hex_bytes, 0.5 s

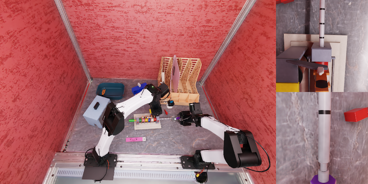R 330 820 418, -29 84 45, -5 -49 87, 35. L 143 708 404, 25 97 3, 10 1 -100, 42. Camera 872, 2 77 63, 100 -2 0

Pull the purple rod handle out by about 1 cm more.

8008008008008008009DA8077FE7FB803806802849
